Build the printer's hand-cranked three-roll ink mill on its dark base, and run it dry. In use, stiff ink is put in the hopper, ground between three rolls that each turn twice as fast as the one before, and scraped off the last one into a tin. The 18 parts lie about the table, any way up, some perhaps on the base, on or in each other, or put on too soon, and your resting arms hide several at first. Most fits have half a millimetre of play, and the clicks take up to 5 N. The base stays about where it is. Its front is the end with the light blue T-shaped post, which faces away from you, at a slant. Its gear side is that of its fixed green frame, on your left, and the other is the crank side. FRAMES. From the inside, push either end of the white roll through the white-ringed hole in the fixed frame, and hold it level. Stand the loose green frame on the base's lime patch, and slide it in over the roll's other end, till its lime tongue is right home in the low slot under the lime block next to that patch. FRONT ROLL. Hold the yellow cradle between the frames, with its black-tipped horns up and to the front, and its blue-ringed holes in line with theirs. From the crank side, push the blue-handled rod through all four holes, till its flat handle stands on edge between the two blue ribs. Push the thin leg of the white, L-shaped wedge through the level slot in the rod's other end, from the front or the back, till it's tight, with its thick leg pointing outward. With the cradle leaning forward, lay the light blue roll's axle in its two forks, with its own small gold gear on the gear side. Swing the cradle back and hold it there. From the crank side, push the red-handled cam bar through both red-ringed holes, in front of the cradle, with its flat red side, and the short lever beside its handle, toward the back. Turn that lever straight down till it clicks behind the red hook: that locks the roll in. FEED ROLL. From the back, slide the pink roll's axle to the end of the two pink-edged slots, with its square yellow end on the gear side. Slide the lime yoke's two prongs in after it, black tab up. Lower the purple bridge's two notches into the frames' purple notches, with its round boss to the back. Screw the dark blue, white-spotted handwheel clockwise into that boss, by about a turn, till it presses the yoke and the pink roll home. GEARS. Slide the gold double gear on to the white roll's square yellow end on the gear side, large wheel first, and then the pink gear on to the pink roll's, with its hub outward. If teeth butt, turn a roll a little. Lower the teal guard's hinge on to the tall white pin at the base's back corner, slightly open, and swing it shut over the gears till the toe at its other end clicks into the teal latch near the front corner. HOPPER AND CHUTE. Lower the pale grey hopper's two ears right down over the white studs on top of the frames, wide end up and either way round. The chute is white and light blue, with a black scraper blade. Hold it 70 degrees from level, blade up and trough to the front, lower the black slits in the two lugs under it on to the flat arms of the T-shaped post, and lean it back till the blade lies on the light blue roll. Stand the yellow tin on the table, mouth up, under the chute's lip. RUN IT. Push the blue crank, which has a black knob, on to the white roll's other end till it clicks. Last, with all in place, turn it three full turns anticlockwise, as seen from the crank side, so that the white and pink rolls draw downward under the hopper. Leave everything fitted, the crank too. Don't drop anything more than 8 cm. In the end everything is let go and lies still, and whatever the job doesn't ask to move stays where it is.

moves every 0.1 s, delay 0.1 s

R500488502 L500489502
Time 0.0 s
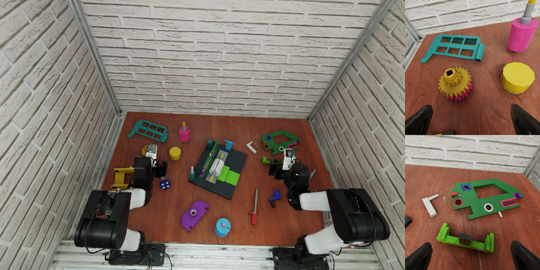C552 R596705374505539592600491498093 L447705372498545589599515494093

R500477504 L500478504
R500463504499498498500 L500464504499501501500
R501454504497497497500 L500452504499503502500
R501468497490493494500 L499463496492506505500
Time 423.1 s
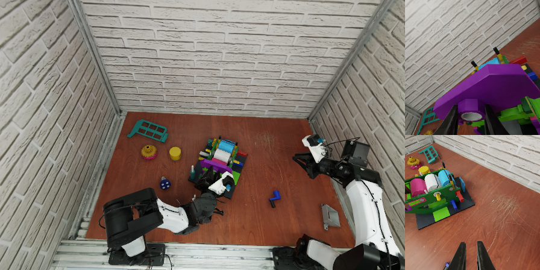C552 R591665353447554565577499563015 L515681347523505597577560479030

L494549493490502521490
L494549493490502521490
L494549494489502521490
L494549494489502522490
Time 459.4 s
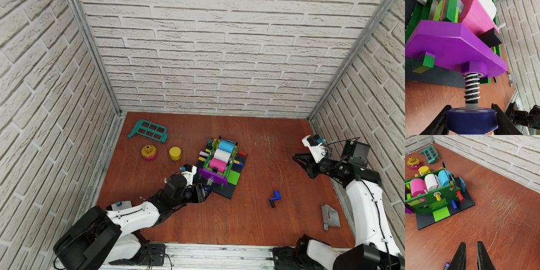C552 R591665353447554565577499563015 L510701334577545544559424474048

L502495502
L502495502
L502495502
L502495502
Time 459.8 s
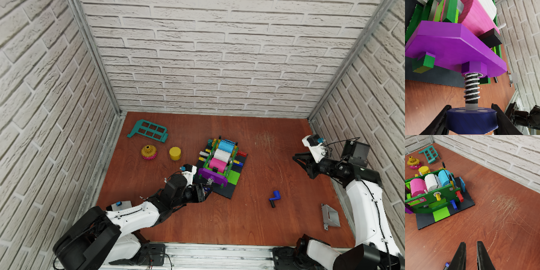C552 R591665353447554565577499563015 L510700334577546544560424475048

L502495502
L502495502
L502495502
L502495502
L501495502
L501495502
L501496502
L501496502
L502497502
L502498503
L502498503
L503499504
L503499503
L503499503
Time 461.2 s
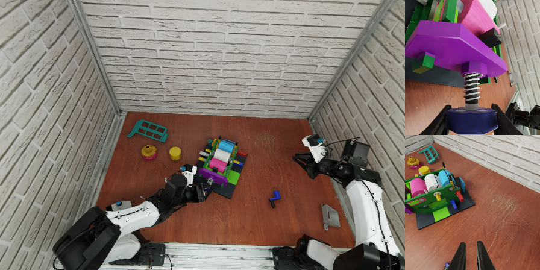C552 R591665353447554565577499563015 L510701334577546544560424474048

L502498504
L502498504
L502499504
L502499504
L502498504
L503498503
L503498503
L503498503
L502498504
L502498504
L502498504
L501498500500501495490
L500498497498501492490
L500498494497501489490
L498498492496501487490
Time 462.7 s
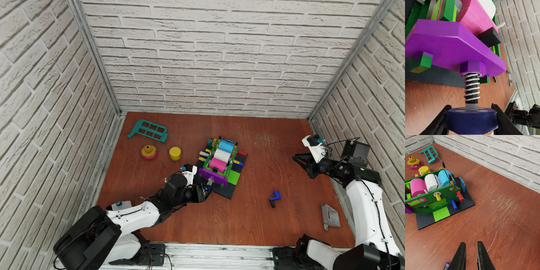C552 R591665353447554565577499563015 L510700334578545544558423474048

L497501491495501488490
L496503488493502488490
L496505485492502488490
L497506485493503491490
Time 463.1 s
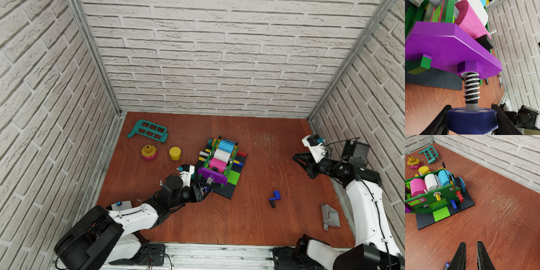C552 R591665353447554565577499563015 L510698334582536544550417476048

L498507487494503494490
L498507490494502496490
L497510492494501498490
L496513492494501499490
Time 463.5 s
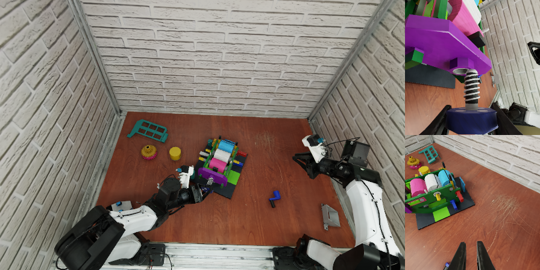C552 R591665353447554565577499563015 L510696332585531543544414475048

L495514492494501500490
L495515493494501501490
L496513494495501502490
L498509495496501502490
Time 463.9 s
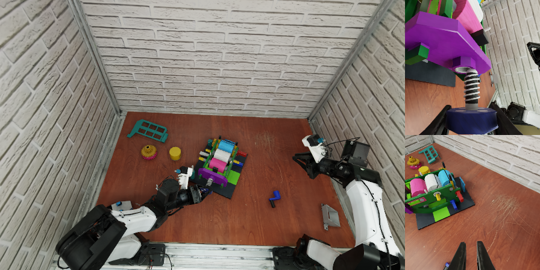C552 R591665353447554565577499563015 L509698331586531542542412477048

L499506496497501501490
L499505497
L499505498
L499504499
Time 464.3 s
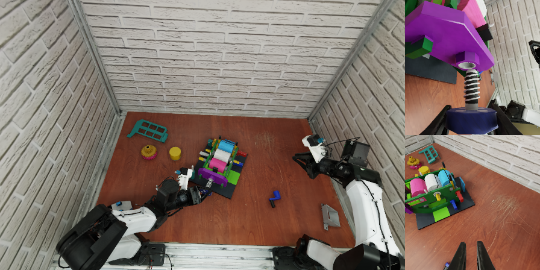C552 R591665353447554565577499563015 L509699330586531540542412479048

L499503500
hold
hold
hold
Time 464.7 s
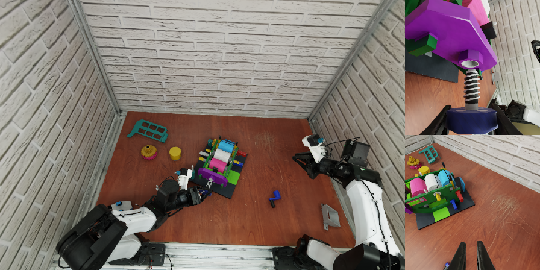C552 R591665353447554565577499563015 L509699330586533540543412480048

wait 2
L501499502
L502499504
L503499505
L504497507
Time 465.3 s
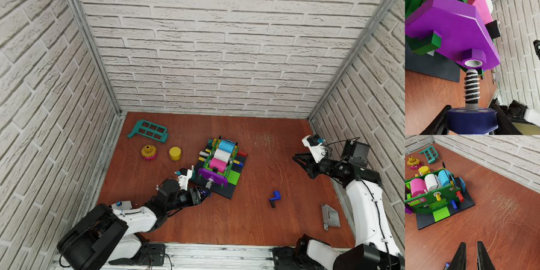C552 R591665353447554565577499563015 L509701330585534540544412481048

L505493509
L506489511503500498490
L506486510505500497490
L505486508505500497490
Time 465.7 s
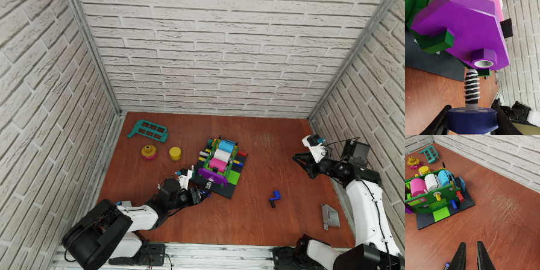C552 R591665353447554565577499563015 L509703331584537539545412484048

L504488506504500498490
L504488506504500498490
L504488506504500498490
L504488506504500498490
L503490505504500498490
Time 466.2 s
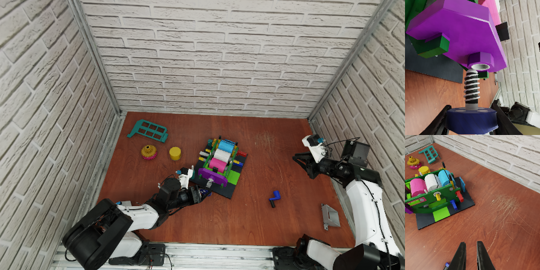C552 R591665353447554565577499563015 L509702332585536539545412483048

L502493503503500499490
L502494502503500499490
L501494502
L502494502
L502494502
L501494502
L501495502
L501495502
L501495502
L501495502
L501496502
L501496501
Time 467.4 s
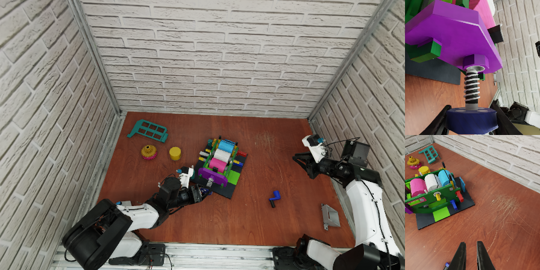C552 R591665353447554565577499563015 L510700332585534540544412481048

hold
L499504498
L499504498
L499504498
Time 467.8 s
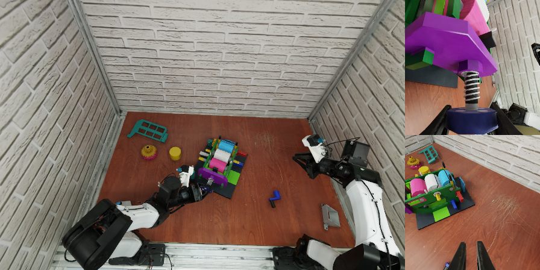C552 R591665353447554565577499563015 L510699333585533541543412479048

L499503498
L499503498
L499503498
L499503498
L499503499
L499503499
L499503498
L499503498
L499503498
L499503499
L499503499
L499503499
L499503499
L500502499
L500502499
L500502500
L499502500
L499502500
L500502499
L499502497497500496490
L499501496495500491490
L498501494493500486490
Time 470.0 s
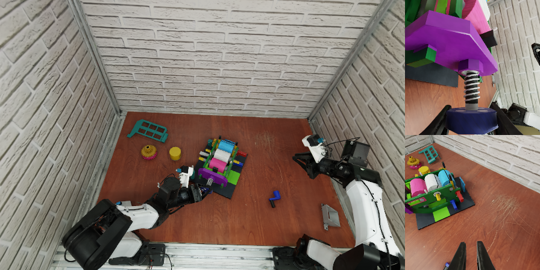C552 R591665353447554565577499563015 L510700332586532541542412480048

L499498494492501483490
L500491495494501482490
L501485496496502481490
L502482498500502485490
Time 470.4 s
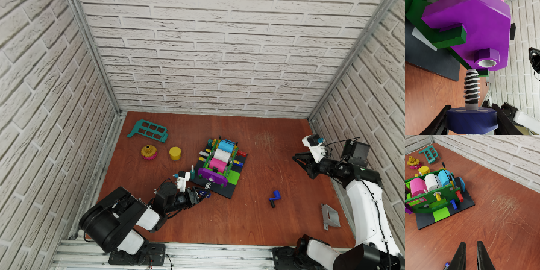C552 R591665353447554565577499563015 L509703330588526539532406491048

L502484500501502490490
L503485500502501493490
L502491500501501496490
L501495500
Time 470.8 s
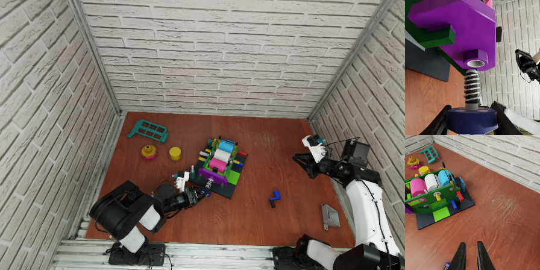C552 R591665353447554565577499563015 L509700330590518539523403490048

L501498499
hold
hold
hold
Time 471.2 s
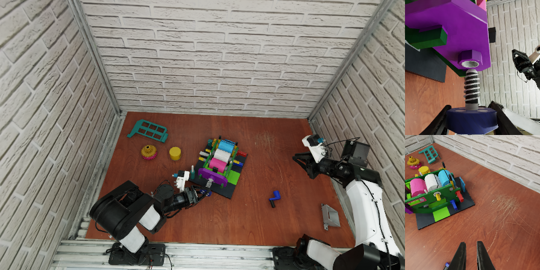C552 R591665353447554565577499563015 L509699330591516539521403490048

hold
hold
L499502501
hold
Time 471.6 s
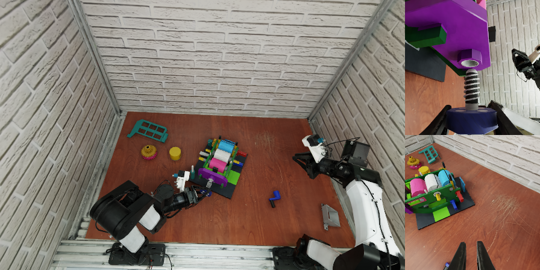C552 R591665353447554565577499563015 L509699330591516538521403490048

hold
hold
L501500502502500504490
L502501503504500507490
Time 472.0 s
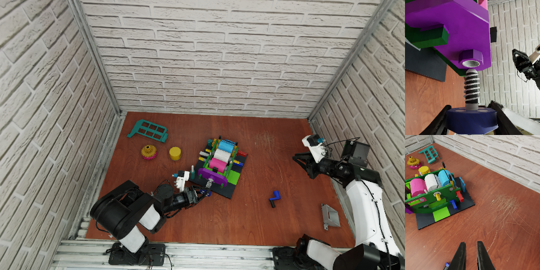C552 R591665353447554565577499563015 L509699330591517538522403491048

L502500506506500512490
L503501508508499516490
L503505508507499518490
L502511506505498520490
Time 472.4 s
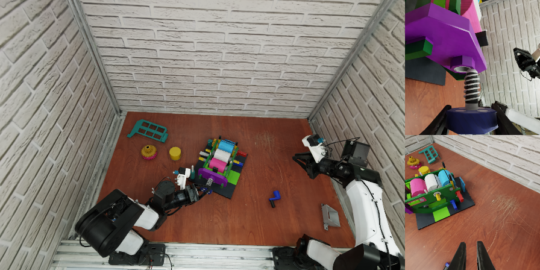C552 R591665353447554565577499563015 L510697331590519539527405485048

L500515504502499517490
L498513504501498512490
L497510504501498508490
L498505504501498505490
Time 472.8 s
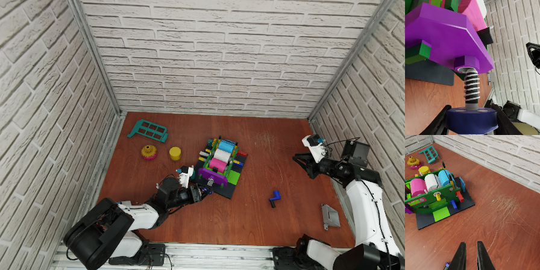C552 R591665353447554565577499563015 L510699332587530539539410481048

L500501503502498503490
L501499503502499502490
L501497503
L502496502
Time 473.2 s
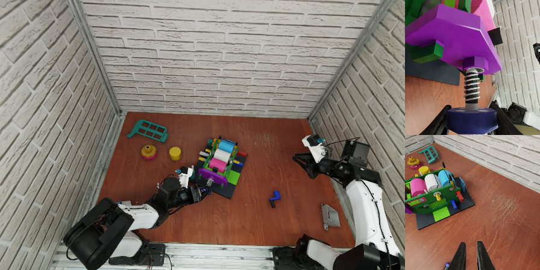C552 R591665353447554565577499563015 L510701332585533540543412482048

L501496501
L501497500
L501498499
hold
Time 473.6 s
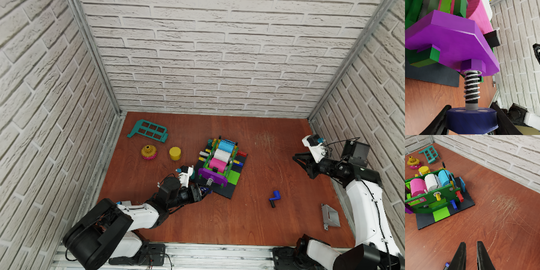C552 R591665353447554565577499563015 L510700333585533541543412481048

hold
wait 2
L499499498498500495490
L499499496496500491490
L498499495494500486490
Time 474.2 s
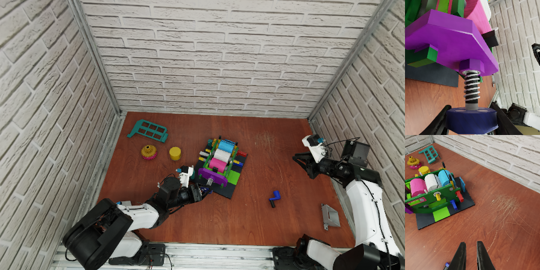C552 R591665353447554565577499563015 L510699333586532541542411481048

L497501491492501483490
L496497491493501482490
L497493492494500483490
L498491493496501487490
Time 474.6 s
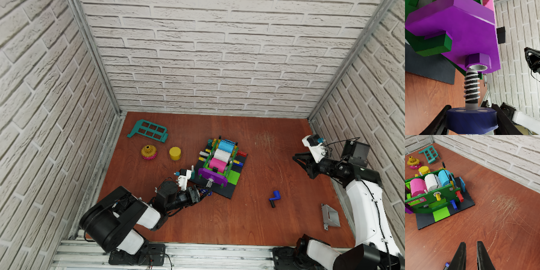C552 R591665353447554565577499563015 L510701332588525539533406487048

L498488496499501490490
L498491496500501493490
L497498496498500496490
L496503495497500499490
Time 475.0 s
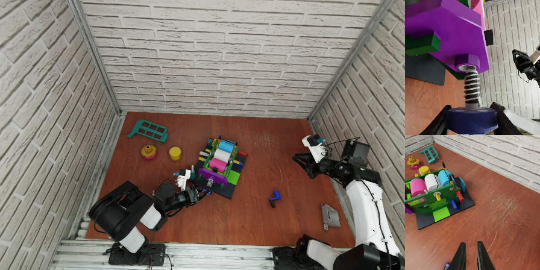C552 R591665353447554565577499563015 L510698331591516539522403488048

L496504495497500499490
L497504496
L498502498
hold
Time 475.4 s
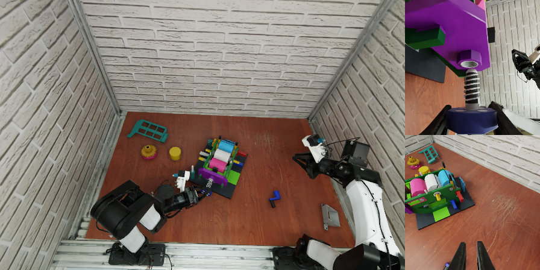C552 R591665353447554565577499563015 L510699330591516539521403490048

hold
hold
hold
L500502500
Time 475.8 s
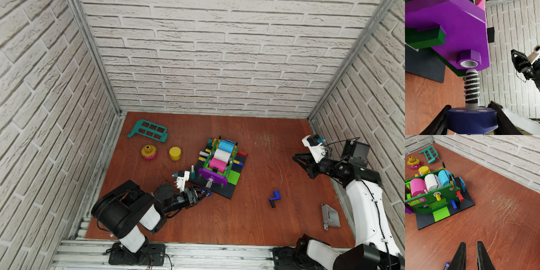C552 R591665353447554565577499563015 L509699330591515539521403490048

hold
L500501501501500504490
L501501503503500508490
L502500505506500513490
L503501508507499516490
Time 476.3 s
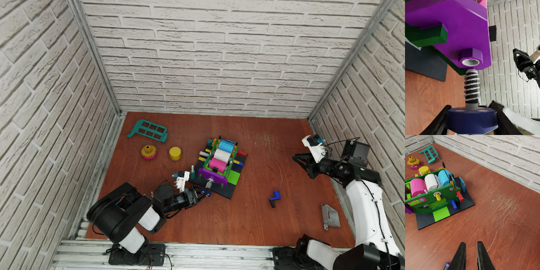C552 R591665353447554565577499563015 L509699330591517538523403490048

L503507509507499519490
L502513508505499521490
L501514505503499517490
L500511503501499512490
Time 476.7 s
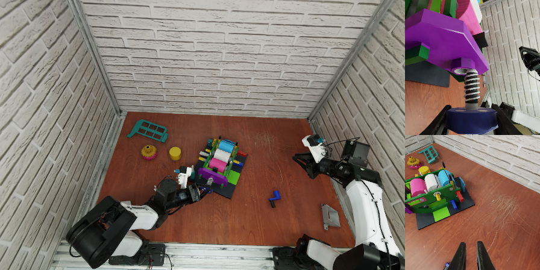C552 R591665353447554565577499563015 L510697332588526540535408481048

L499508503501498507490
L501502503502499504490
L502497503503500503490
L503497503502500502490
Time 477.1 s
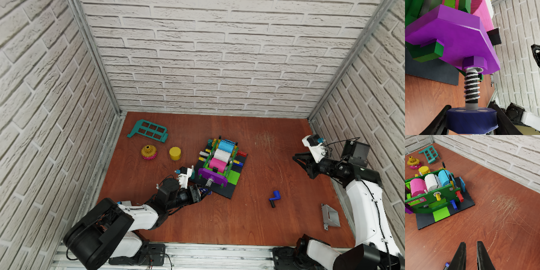C552 R591665353447554565577499563015 L509700332586532541542411482048

L503496503
L502495502
L501496501
L500497501
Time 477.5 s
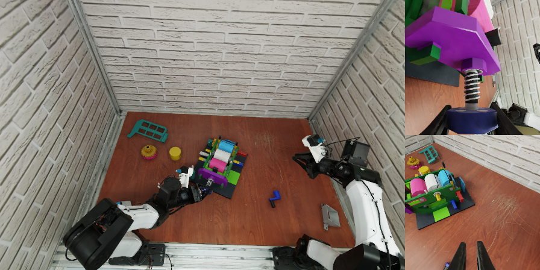C552 R591665353447554565577499563015 L510700333585533541543412481048

hold
hold
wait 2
L501500501501500502490
L501500502502500505490
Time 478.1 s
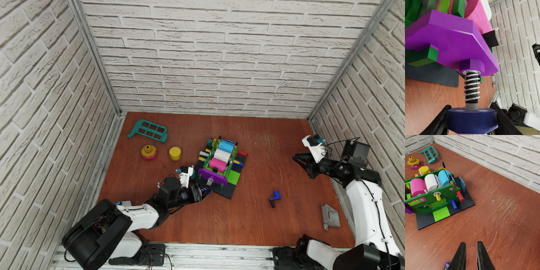C552 R591665353447554565577499563015 L510700333585533541543412481048

L502501503504500507490
L501502502504500509490
L501503503504500510490
L500503503504500510490
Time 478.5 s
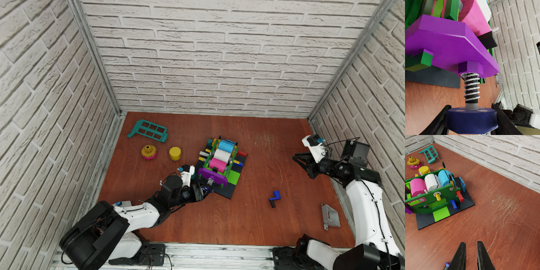C552 R591665353447554565577499563015 L511699334583537542548415478048

L500503504505500510490
L500503505505499511490
L500502505504499508490
L500502505503499505490
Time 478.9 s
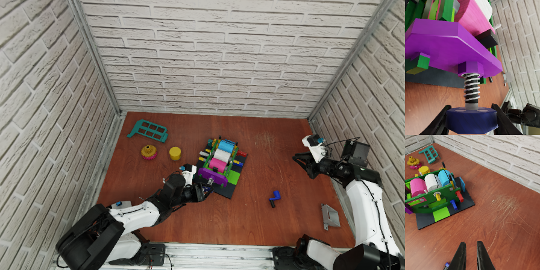C552 R591665353447554565577499563015 L511700334580542542556421474048

L500502504502499503490
L500501504
L500501504
L500501504
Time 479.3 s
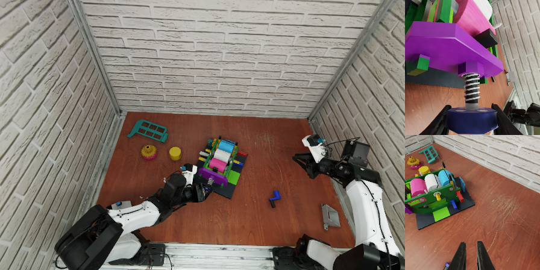C552 R591665353447554565577499563015 L511700334579544543557423473048

L500501504
L501501504
L501501504
L500501504
L501501504
L501501504
L501501504
L500501504
L499502504
L498503504
L497504504
L497504504
L498504503
L499504503
L499504503
L499504503
L499503503
L499503502
L499503502
L499503503
L499503503
L499503503
L499503502
L499503502
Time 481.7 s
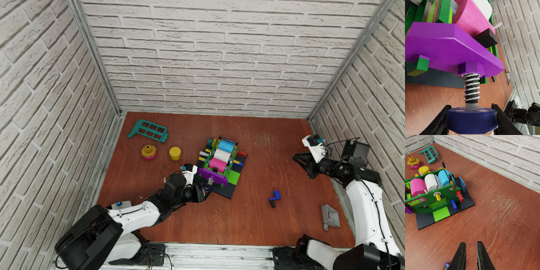C552 R591665353447554565577499563015 L511700334579544543558423472048

L499503502
L500502502
L501502502
L502501502
L501501502
L500501503
L500501504
L500501504
L500501503
L500501503
L500501503
L500501504
L500501504
L500501504
L500501504
L500501503
L500501503
L499501500497498497490
L497501498496498494490
L497501495494499491490
L496501491494500489490
L496501491494500489490
L497500489494501488490
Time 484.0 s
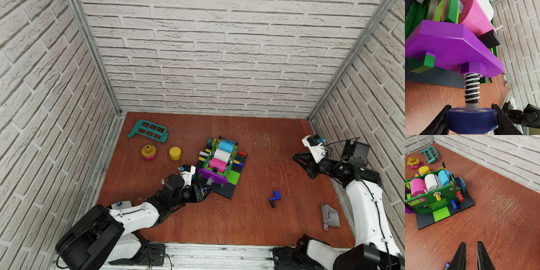C552 R591665353447554565577499563015 L510700333581541543554419475048

L497499488494501488490
L498499489495501490490
L499499491496502492490
L500499493497502495490
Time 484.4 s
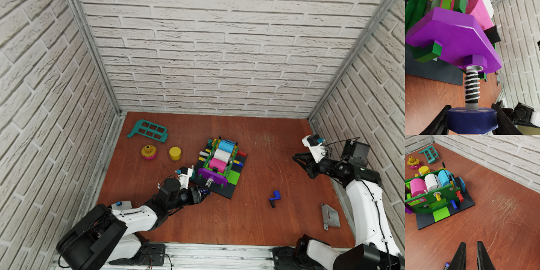C552 R591665353447554565577499563015 L509700332583536542548415478048

L500501494497501496490
L499502493497501498490
L499503493497501498490
L499503494497501499490
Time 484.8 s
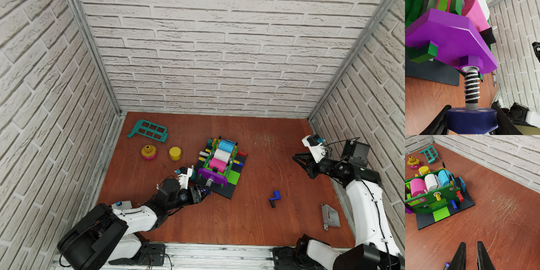C552 R591665353447554565577499563015 L509700331585533542544413479048

L500501496
hold
hold
hold
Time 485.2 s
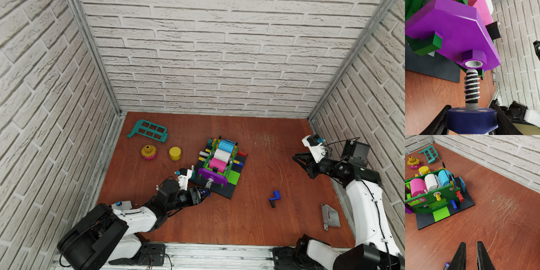C552 R591665353447554565577499563015 L509700330585534540544412481048

L501499501
L501499504
L502499505
L503499507
L503499509
L503498511
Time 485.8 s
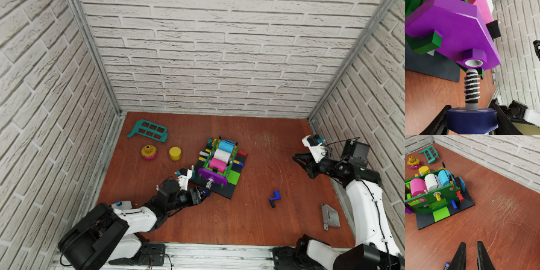C552 R591665353447554565577499563015 L509701330585534540544412481048

L503495511
L503494509
L503494507
L503495507
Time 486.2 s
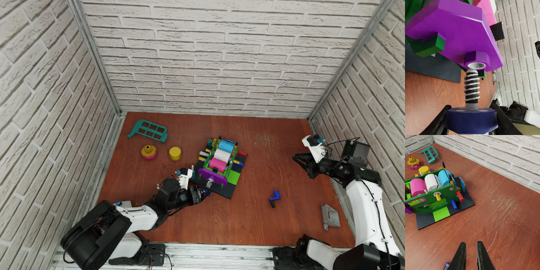C552 R591665353447554565577499563015 L509701331585534540544412482048

L503495507
L502496506
L501499503
hold
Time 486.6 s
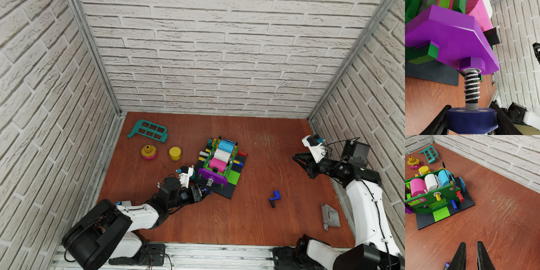C552 R591665353447554565577499563015 L510700332585533540543412481048

hold
hold
hold
hold
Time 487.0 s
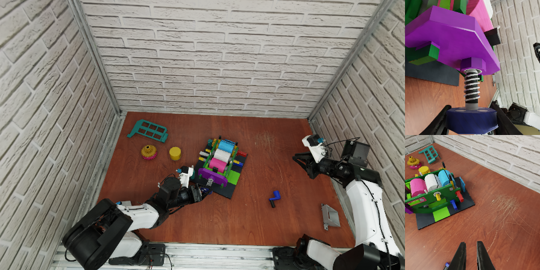C552 R591665353447554565577499563015 L510700332585533540543412481048

L500500502501500501490
L500500502502500502490
L500500503502500504490
L500502503502499507490
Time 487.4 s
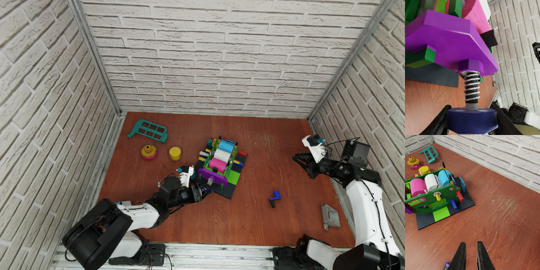C552 R591665353447554565577499563015 L510699333585533540544413479048

L500503502502499508490
L500503501503499509490
L499503503503498510490
L499503504503498510490
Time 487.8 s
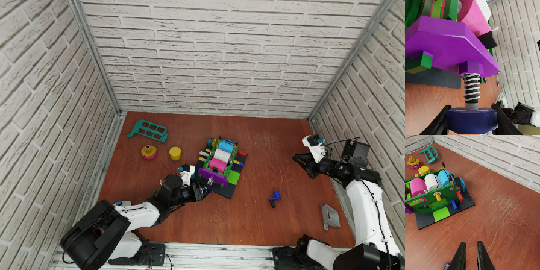C552 R591665353447554565577499563015 L511700334584537541549416476048

L499502504504498510490
L500501505504498510490
L500501504503498508490
L500501504502498506490
